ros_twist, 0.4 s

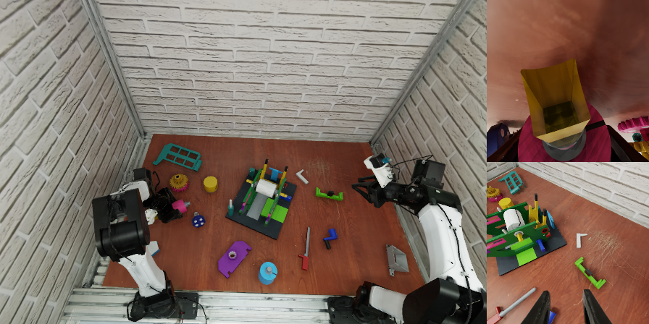R 321 -292 257, 62 52 -59, 63 -77 -2, 34. L 328 332 29, 25 -41 -88, 87 50 2, 71. Camera -111 93 905, 61 -2 -79, 2 -100 4

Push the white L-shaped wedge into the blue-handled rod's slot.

right_twist: {linear: {x: 0.126, y: 0.021, z: -0.064}, angular: {x: -0.21, y: 0.39, z: -0.03}}
right_gripper: {position: 0.029}
left_twist: {linear: {x: 0.002, y: -0.003, z: 0.072}, angular: {x: 0.00, y: -0.03, z: -0.06}}
left_gripper: {position: 0.072}
